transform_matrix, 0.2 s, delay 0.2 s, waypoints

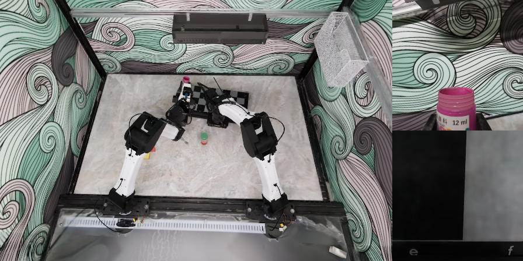R 406 -90 14, 12 -3 -99, -15 -99 1, 47. L 535 71 175, 96 -7 25, -1 -97 -23, 32. Camera -140 -16 995, 46 3 -89, 3 -100 -2
right matrix: 0.982 -0.146 0.123 0.406 -0.144 -0.989 -0.029 -0.090 0.126 0.011 -0.992 0.014; gripper: 0.047
left matrix: -0.263 -0.006 0.965 0.535 -0.217 -0.974 -0.066 0.071 0.940 -0.227 0.255 0.175; gripper: 0.032

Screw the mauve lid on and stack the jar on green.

right matrix: 0.978 -0.156 0.136 0.410 -0.152 -0.988 -0.038 -0.095 0.140 0.016 -0.990 0.014
left matrix: -0.264 -0.007 0.965 0.535 -0.218 -0.974 -0.067 0.071 0.940 -0.228 0.255 0.175; gripper: 0.000
